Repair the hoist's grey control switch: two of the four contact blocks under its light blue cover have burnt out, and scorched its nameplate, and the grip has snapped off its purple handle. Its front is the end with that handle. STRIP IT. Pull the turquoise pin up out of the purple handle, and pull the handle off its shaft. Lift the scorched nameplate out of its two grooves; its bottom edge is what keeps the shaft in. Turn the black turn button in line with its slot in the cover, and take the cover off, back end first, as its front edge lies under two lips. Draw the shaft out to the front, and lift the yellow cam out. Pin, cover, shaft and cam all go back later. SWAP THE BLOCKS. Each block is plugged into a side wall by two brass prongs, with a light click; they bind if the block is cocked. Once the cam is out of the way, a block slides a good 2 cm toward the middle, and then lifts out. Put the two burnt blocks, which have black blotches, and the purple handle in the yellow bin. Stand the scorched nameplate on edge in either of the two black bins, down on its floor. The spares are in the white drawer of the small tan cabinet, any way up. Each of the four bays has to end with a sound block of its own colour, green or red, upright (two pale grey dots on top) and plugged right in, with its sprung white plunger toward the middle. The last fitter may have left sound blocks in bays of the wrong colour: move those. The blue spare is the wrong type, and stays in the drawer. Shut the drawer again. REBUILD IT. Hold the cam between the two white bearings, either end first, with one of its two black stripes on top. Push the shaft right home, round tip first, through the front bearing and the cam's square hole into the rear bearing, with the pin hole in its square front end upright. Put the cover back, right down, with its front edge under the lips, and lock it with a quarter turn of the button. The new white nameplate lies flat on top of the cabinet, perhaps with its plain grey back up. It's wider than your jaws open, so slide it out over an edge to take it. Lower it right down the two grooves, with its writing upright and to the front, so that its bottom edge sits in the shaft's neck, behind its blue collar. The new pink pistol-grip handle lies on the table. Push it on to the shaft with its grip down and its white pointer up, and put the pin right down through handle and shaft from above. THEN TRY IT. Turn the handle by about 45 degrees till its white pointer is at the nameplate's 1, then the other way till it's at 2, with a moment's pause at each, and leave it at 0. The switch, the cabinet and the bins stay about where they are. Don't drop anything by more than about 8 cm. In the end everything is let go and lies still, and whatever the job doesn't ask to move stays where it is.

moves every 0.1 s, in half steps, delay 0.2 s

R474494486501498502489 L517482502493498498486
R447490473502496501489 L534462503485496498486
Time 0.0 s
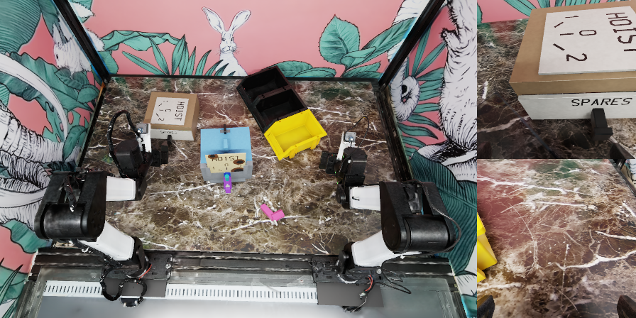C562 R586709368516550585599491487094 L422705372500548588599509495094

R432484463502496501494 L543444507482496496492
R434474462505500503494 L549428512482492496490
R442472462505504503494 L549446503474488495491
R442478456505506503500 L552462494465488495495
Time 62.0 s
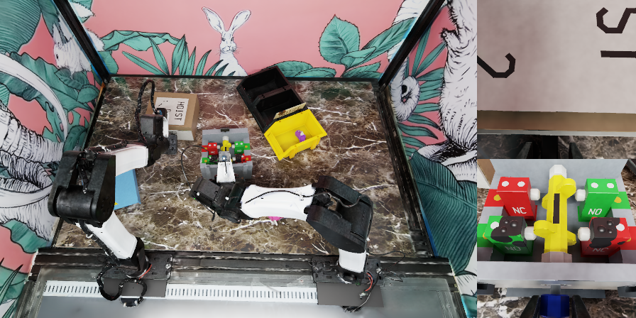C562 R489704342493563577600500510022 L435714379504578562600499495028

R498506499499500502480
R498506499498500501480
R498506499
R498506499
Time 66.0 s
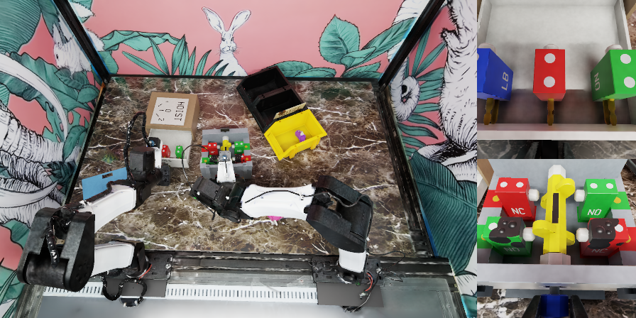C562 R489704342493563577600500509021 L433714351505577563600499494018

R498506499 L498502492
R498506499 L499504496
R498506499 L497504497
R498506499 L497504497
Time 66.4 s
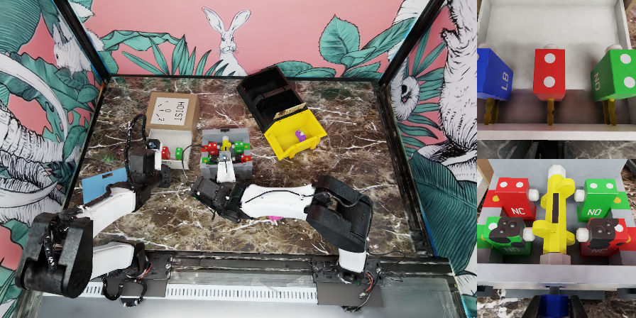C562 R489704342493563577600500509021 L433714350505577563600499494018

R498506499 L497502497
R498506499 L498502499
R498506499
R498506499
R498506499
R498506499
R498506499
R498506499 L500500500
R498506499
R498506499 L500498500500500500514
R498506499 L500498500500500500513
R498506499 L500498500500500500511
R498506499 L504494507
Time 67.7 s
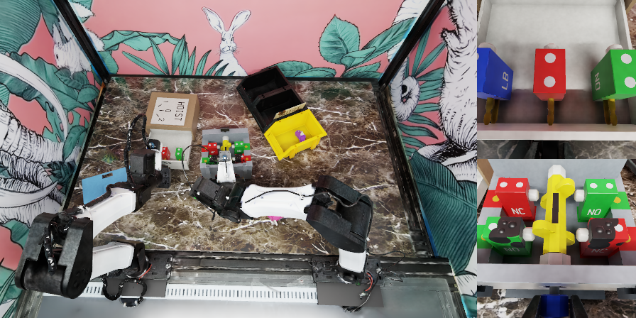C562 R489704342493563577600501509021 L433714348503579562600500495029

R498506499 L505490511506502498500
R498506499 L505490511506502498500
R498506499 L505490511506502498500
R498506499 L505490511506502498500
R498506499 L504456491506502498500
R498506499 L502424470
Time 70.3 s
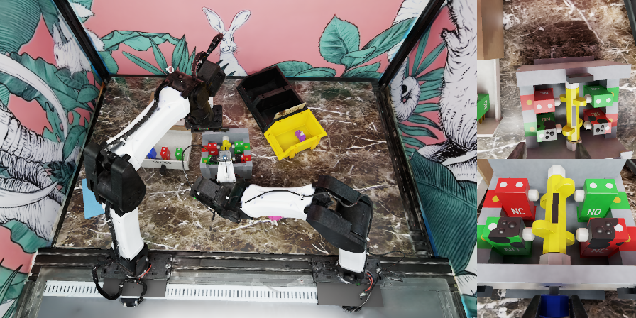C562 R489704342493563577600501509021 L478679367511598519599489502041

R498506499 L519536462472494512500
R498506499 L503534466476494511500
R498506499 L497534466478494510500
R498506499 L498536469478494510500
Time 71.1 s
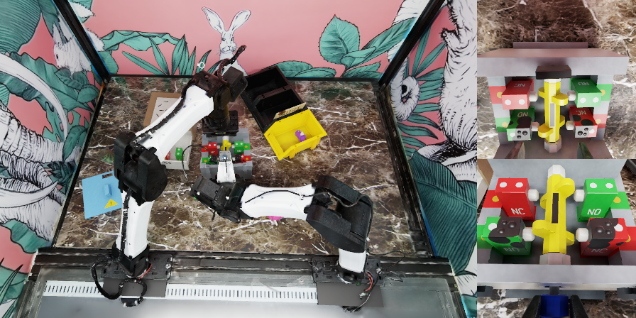C562 R489704342493563577600501509021 L486686364506599508600493506041

R498506499 L500532471482498509500
R498506499 L497528474482498509500
R498506499 L494524477482498509500
R498506499 L492520477484498509500
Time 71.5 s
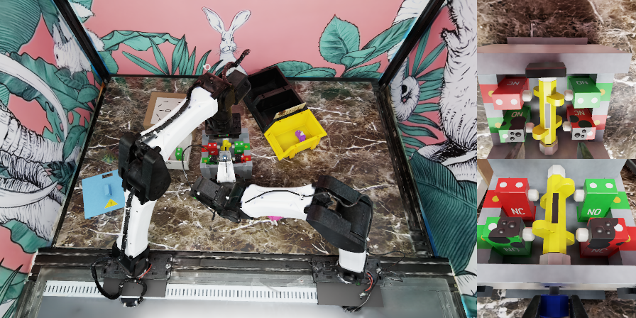C562 R489704342493563577600501509021 L488688363505600506600494507041

R498506499 L489516476486498508500
R498506499 L489516474486498508500
R498506499 L489518474486500508500
R498506499 L489516476486500508500
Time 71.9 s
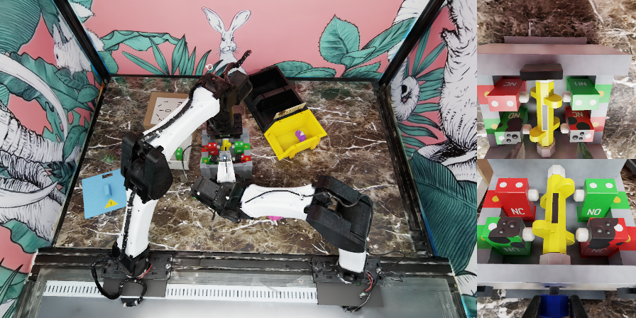C562 R489704342493563577600501509021 L488689363505600505600494508041

R498506499 L491514482489500507500
R498506499 L493508489493500506500
R498506499 L496500495
R498506499
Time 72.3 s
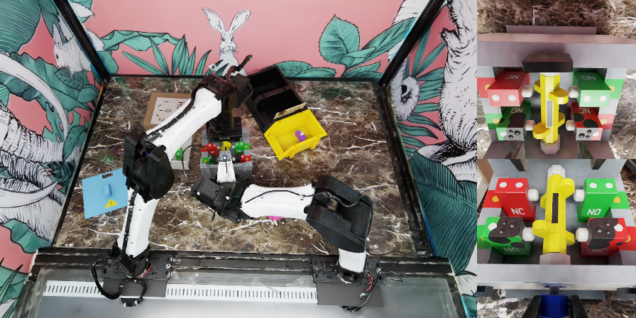C562 R489704342493563577600501509021 L487691361502600499600498508041

R498506499
R498506499 L501498504
R498506499 L501498504
R498506499 L501498504
R498506499
R498506499
R498506499
R498506499
R498506499 L502520506
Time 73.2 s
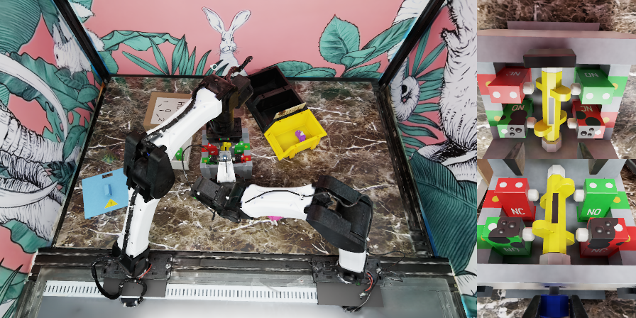C562 R489704342493563577600501509021 L487691360502600499600499508041

R498506499 L504540507501502498500
R498506499 L502542506
R498506499 L499544502
R498506499 L501534504
R498506499 L501536504
R498506499 L499534502
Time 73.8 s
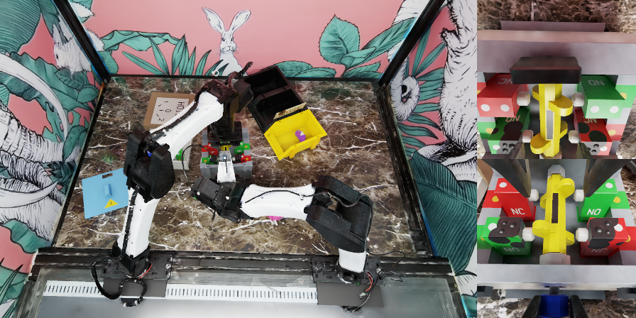C562 R489704342493563577600501509021 L487697361501600498600499508041

R498506499 L499524502
R498506499 L498520501
R498506499 L498518501
R498506499 L496520499
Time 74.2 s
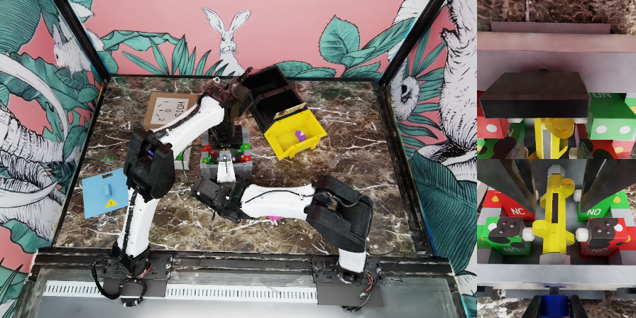C562 R489704342493563577600501509021 L488701361502600498600499508041

R498506499 L496516499
R498506499 L495518495498502501500
R498506499 L492518494
R498506499 L492518494
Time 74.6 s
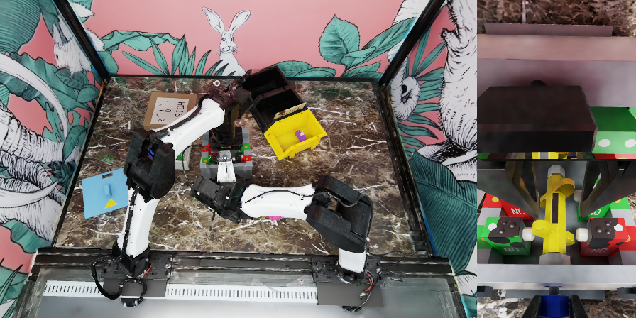C562 R489704342493563577600501509021 L488704361502600499600498508041

R498506499 L492514494
R498506499 L493508496
R498506499 L493508496
R498506499 L493506496
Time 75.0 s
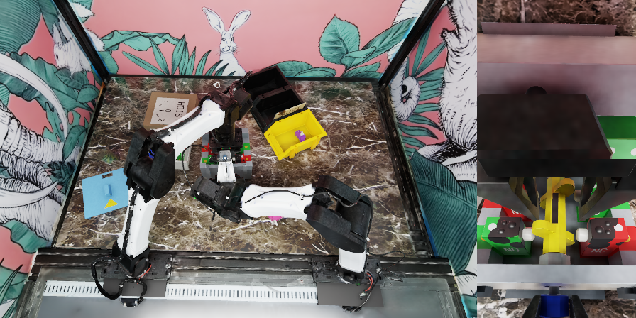C562 R489704342493563577600501509021 L488705361502600499600498508041

R498506499 L493506496
R498506499 L495504495
R498506499 L497502497498502501460
R498506499 L499498496500500500460
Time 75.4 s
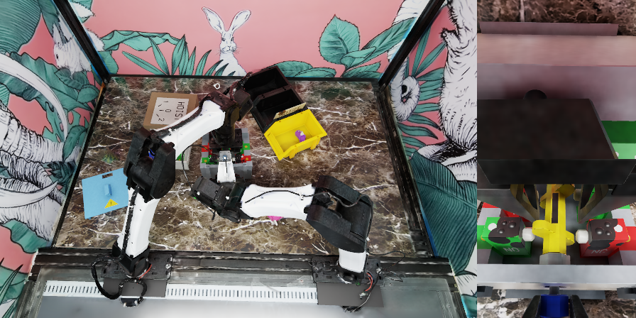C562 R489704342493563577600501509021 L488706361502600499600498507041

R498506499 L499496498500500500481
R498506499 L503496497499500498482
R498506499 L501496498499500498481
R498506499 L501496498
R498506499 L501496498
R498506499 L501496498
R498506499
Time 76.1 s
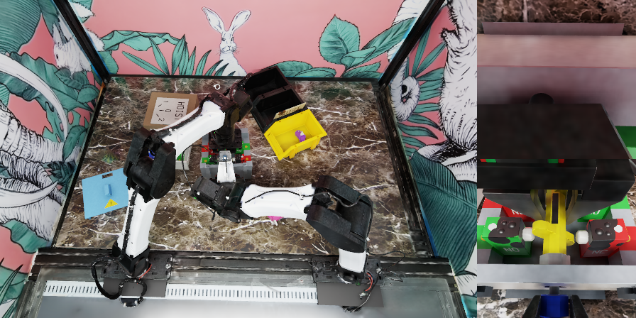C562 R489704342493563577600501509021 L487706361500600499600500507020

R498506499 L502496499
R498506499
R498506499
R498506499
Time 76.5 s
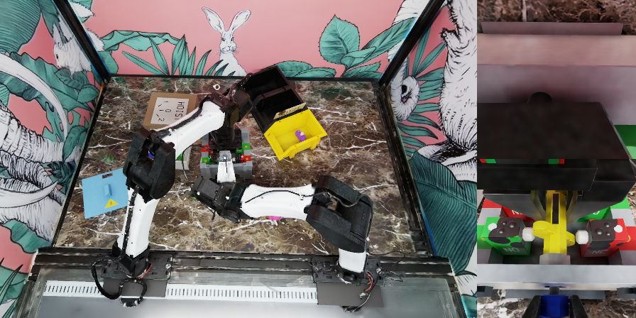C562 R489704342493563577600501509021 L487706360501600499600499507020

R503502489
R509498481500502500490
R511498458
R517498439
R521498418
R523500402496502493490
R526498399494500491490
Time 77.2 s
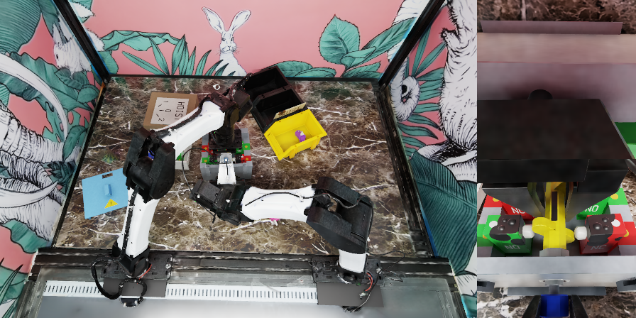C562 R489704339493562578600504507021 L487706360501600498600499507020

R529498401494500491490
R531496400494500491490
R533494402494500491490
R531492429494502491490
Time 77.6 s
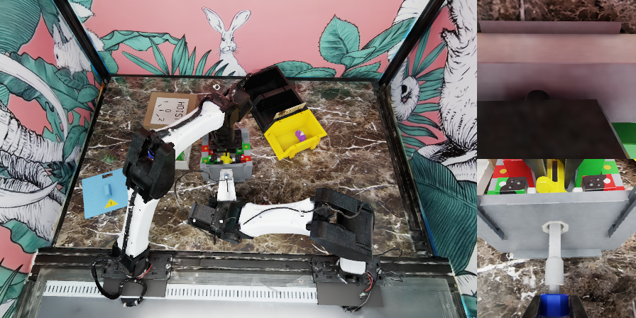C562 R490705327493562578600504506021 L487706360501600498600499506020

R529492438494502493490
R526492445496500493490
R526492443495500491490
R528492457495500489490
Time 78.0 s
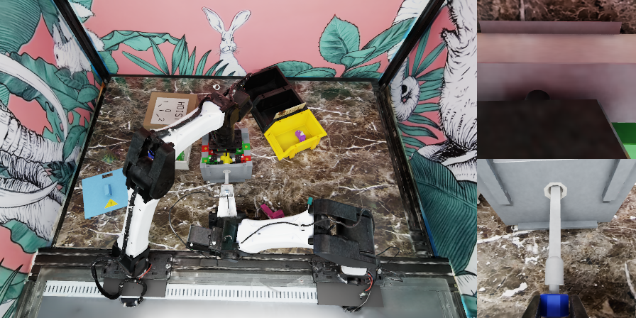C562 R490705317492562578600505506021 L487706360501600498600499506020

R522488467497500490490
R519488470497498490490
R516488469497498490490
R514488469497498490490
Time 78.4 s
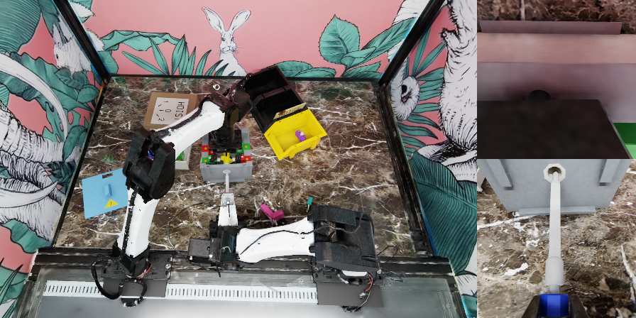C562 R491706311492563577600505506021 L487706360501600498600499507020

R510482476502498491490
R507478479506498492490
R503474481507498494490
R503472487507498494490
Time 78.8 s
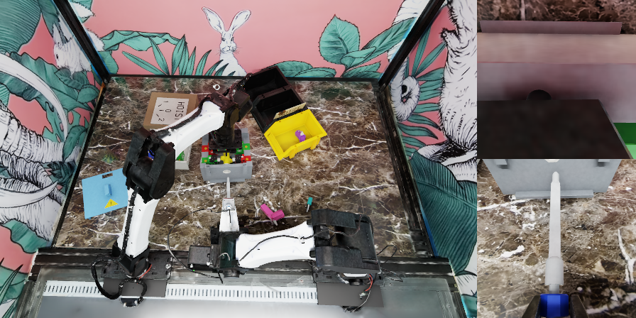C562 R492708306493566574600503507021 L487706360501600498600499507020

R504472493509498495490
R504472499509498495490
R506472500509498494490
R506472500509498494490
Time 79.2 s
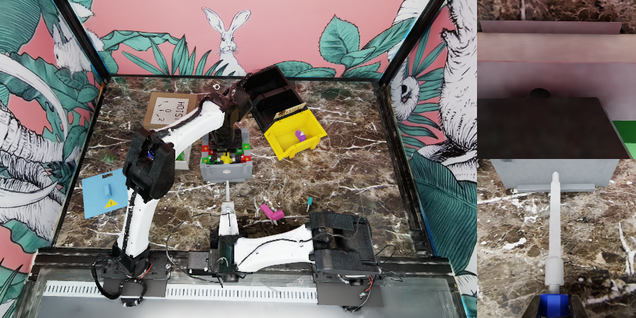C562 R492708305492567574600503507021 L487706360501600498600499507020

R506472500509498494490
R504474501509498495490
R503476503510500497490
R504480507508500498490
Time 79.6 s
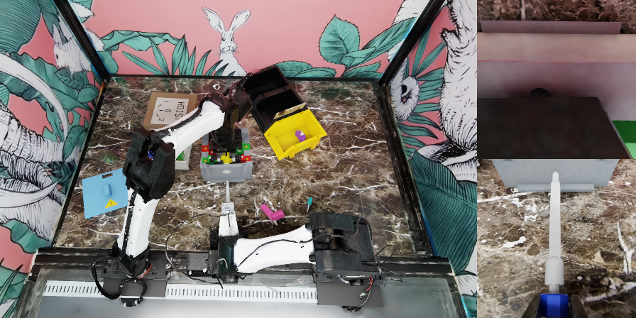C562 R492707304493567574600502508021 L487706360501600498600499507020

R502484508506500500490
R502488506
R501490504
R501492502
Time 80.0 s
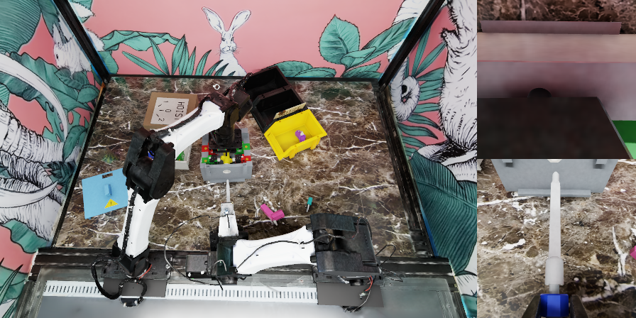C562 R493706304494565576600500508021 L487706360501600498600499507020

R501494502
hold
hold
R502504501
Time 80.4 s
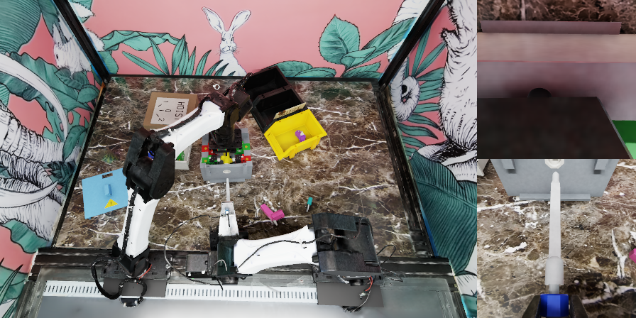C562 R492704304493564576600501508021 L487706360501600498600499507020

R502504501
R502504499
R502504499
R502504499
R502504499
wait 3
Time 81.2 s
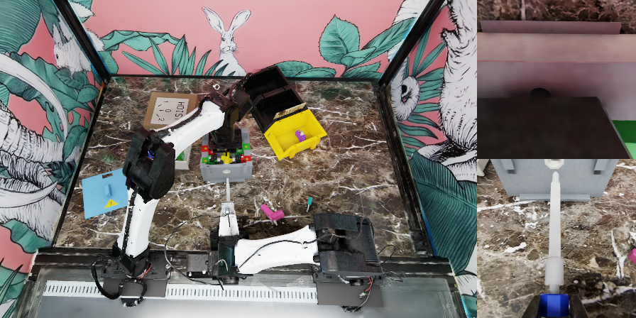C562 R493704304493564576600500509021 L487706360501600498600499507020

R500502492 L500482500
R500502484 L500462500
R500502485 L499438498
R501502487 L496426495
R502502493 L492418494503500497490
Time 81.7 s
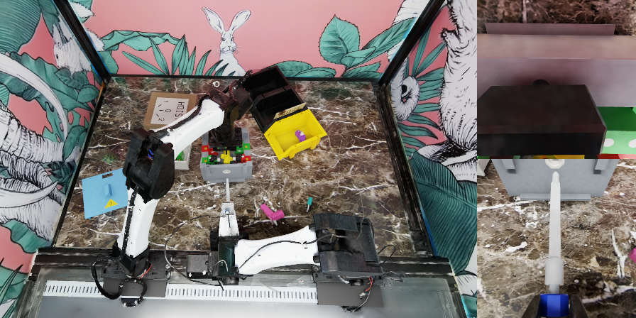C562 R492704304493564576600501509021 L487703361501600499600499507020

R503502495 L485414490505498495490
R503502495 L482434486503500495490
R501502496 L475434490513500488490
L464436495520500482490
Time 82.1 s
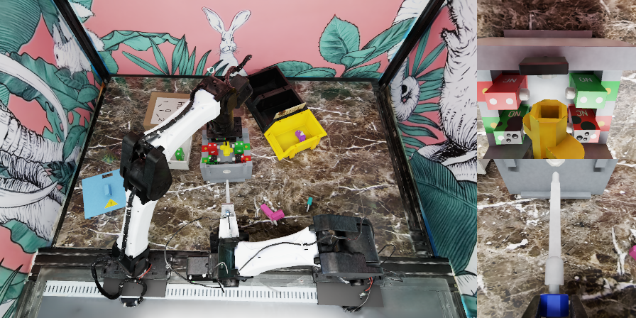C562 R493704303493564576600501509021 L487689361505600503600495507020

L463452500520500482490
L460448507525500479490
R496500499 L463454510527502478490
R496502499 L467466507526504481490
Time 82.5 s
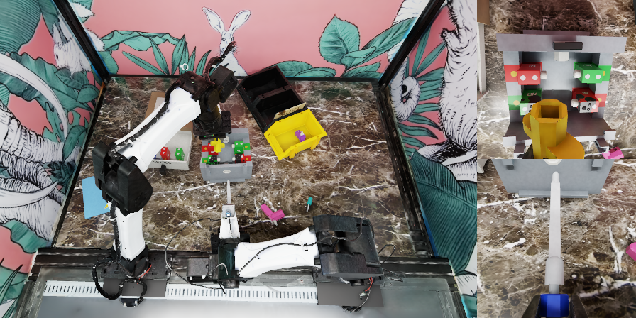C562 R493704303493564576600500508021 L481677359512598513599487508020

R496502499 L459466503528504480490
L455470494530504479490
L446472486530504479490
L453496480528506480490
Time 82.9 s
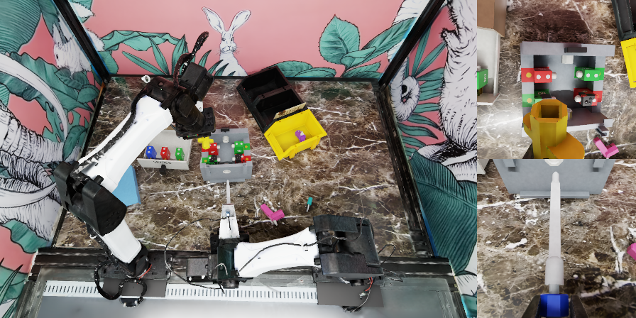C562 R493704303493564576600501508021 L473670356521595525597477507020

L464520475526508481490
L473546470521508484490
L491536490515508488490
L502540499513508488490
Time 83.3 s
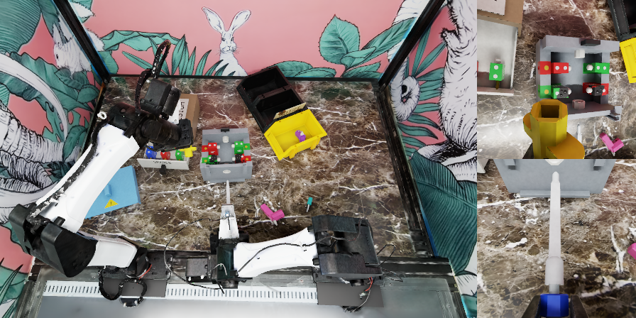C562 R493704303493564576600501508021 L462669347528590535595469505020

L507552502513506486490
L500578485509506487490
L502558493508504490490
L508552500508504490490
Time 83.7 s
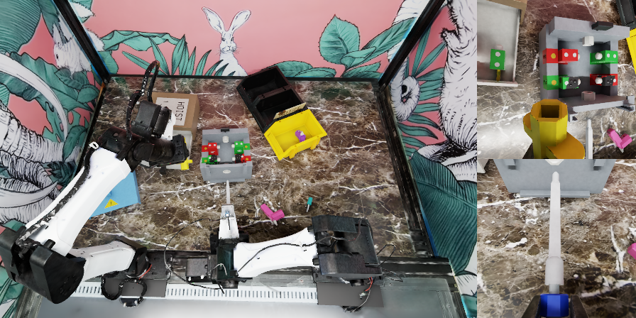C562 R493704303493564576600501508021 L458679340532588535593465503020

L512556505505504488490
L509580494499504490490
L507564496498504492490
L512562499496504493490
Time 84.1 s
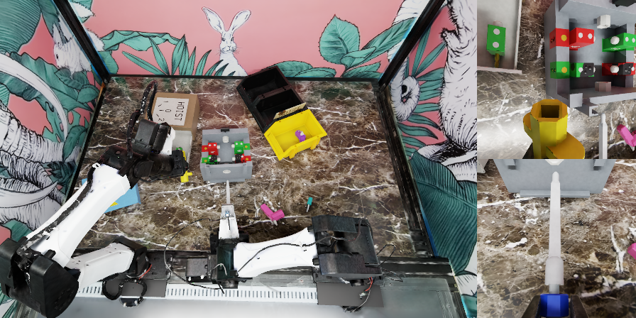C562 R493704303493564576600501508021 L458687337534587535593462503020

L515566500496502493490
L512584492490502494490
L511574495489500497490
L512566499491500496490
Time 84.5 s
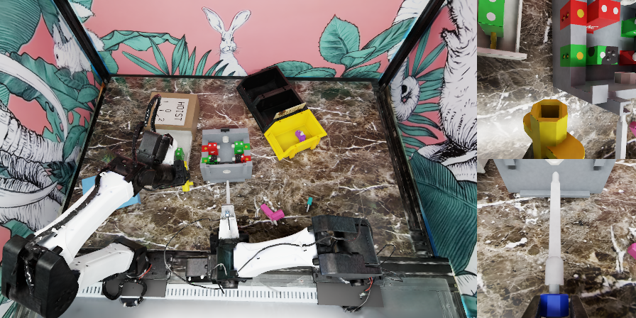C562 R493704303493564576600501508021 L458697333536588530592461504020

L516558504493500496490
L513562501491500496490
L512560499489500497490
L511544501495500495490
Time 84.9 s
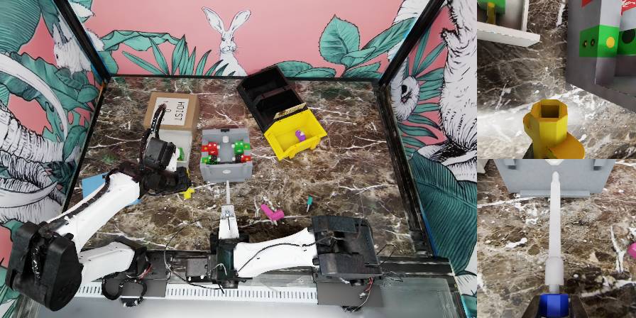C562 R493704303493564576600501508021 L458706331535590525592462508020

L511538503
L511536501
L509540502
L508540500
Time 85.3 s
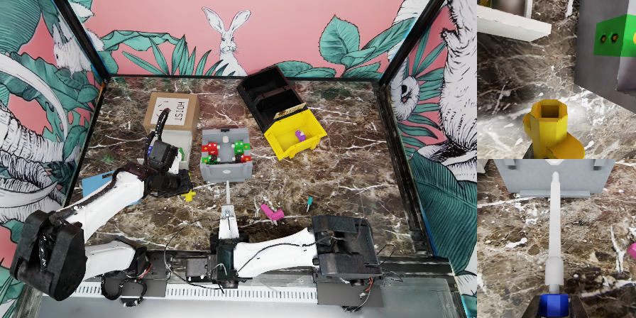C562 R493704303493564576600501508021 L458710331535591522592463509020

L509534502
L508532500
L508534500
L508536498
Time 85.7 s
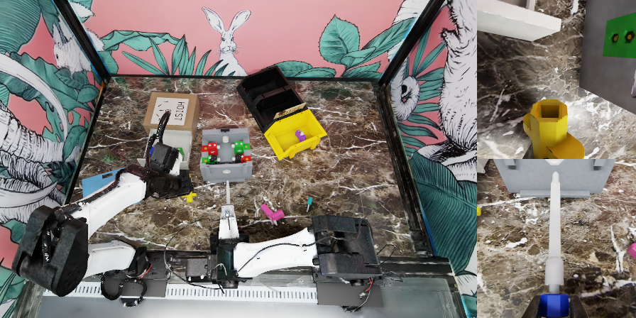C562 R493704303493564576600501508021 L458713331535591523592462510020

L508532498
L506524498
L506520498
L505520496
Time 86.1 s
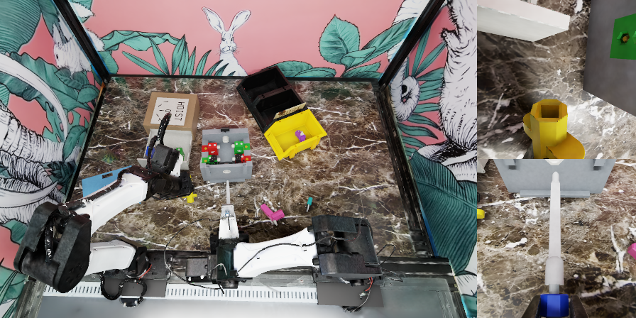C562 R493704303493564576600501508021 L458715332535591523592462509020

L507522496497502497514
L505518496498502499513
L504510499498502499511
hold
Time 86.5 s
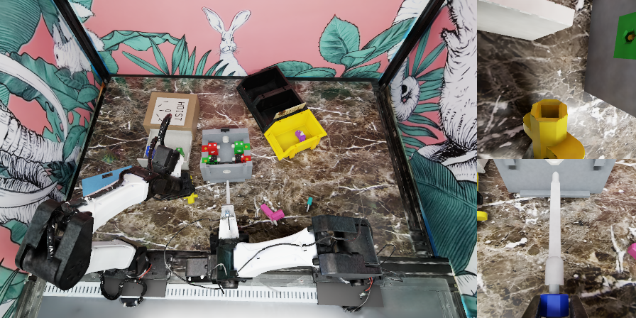C562 R493704303493564576600501508021 L459717331536591522592462509026

hold
hold
hold
hold
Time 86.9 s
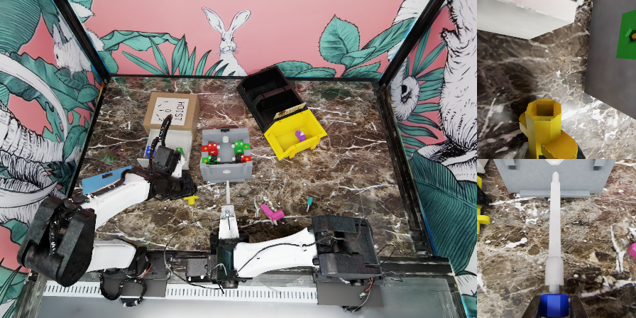C562 R493704303493564576600501508021 L459718331537591521592461509031

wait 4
L485464490
L469428479
L469406479503512503500
L474400486506524507500
L486424485499538513500
L491442484496546518500
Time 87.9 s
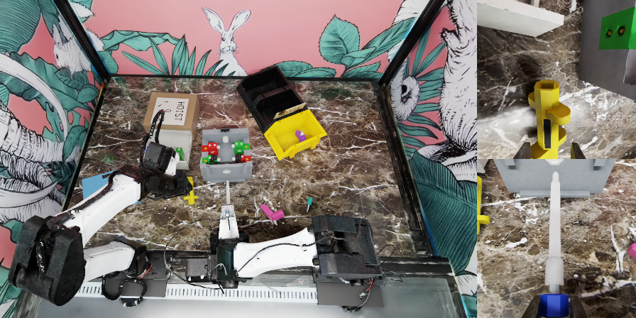C562 R493704303493564576600501508021 L456708330537590523592461506031

L499446490497552519500
L503448497497554519500
L509448502499556519500
L514450505501556520500
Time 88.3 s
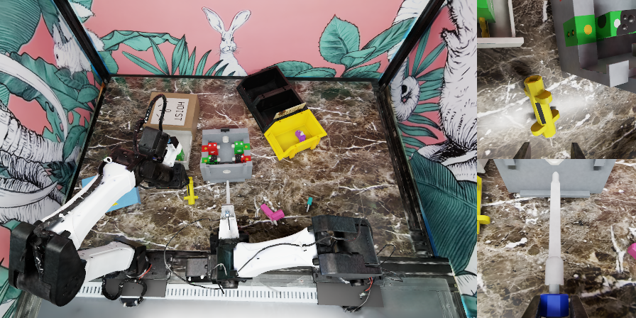C562 R493704303493564576600501508021 L456697332535592516594467486031

L516454506501556520500
L515456510501556520500
L515460517502554522500
L515464519502554522500
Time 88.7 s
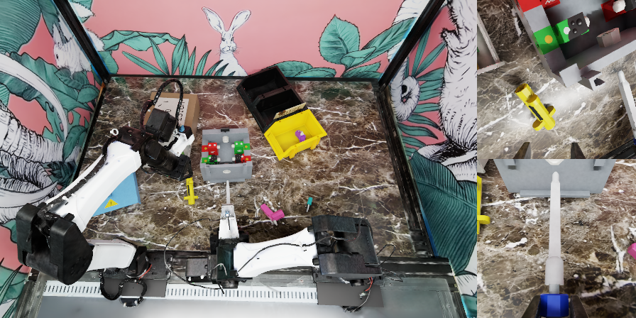C562 R493704303493564576600501508021 L460689335531595508588474460031

L520468521502554522500
L521472523502554522500
L521480525502554522500
L521486525504554522500
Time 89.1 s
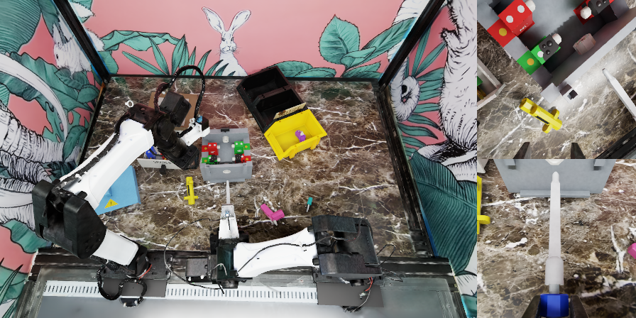C562 R493704303493564576600501508021 L466683342524597502574483435031

L520496528504554522500
L521504530504554524500
L521514530504554524500
L518522528504556524500
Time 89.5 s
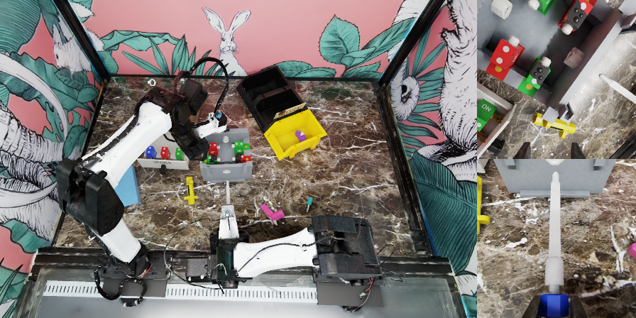C562 R493704303493564576600501508021 L471682348517598499557489419031

L512528522504552522500
L505526517503546520500
L501522512502538516500
L498510509503526512500
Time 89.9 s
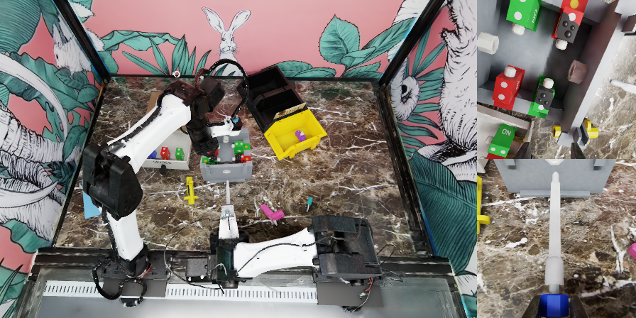C562 R493704303493564576600501508021 L476687353508600497535494406031

L498508507503522510500
L497508505503520510500
L499512504503520510500
L499516504503520510500
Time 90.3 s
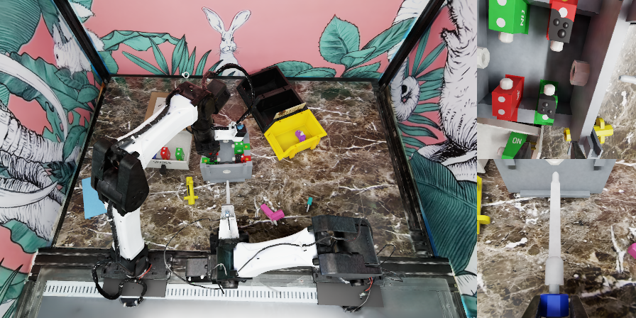C562 R493704303493564576600501508021 L477690355503600497521496402031

L500516506505518509500
L498518507505518509500
L497516503502512508500
L493514498500508508500
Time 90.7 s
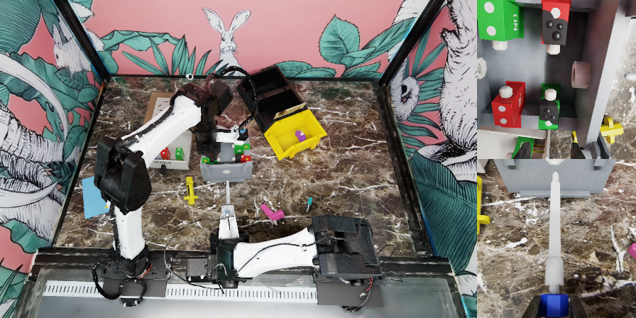C562 R493704303493564576600501508021 L478691356501600498512498401031

L493512496498504507500
L492510494498502507500
L492510494498502507500
L492510494498500507500
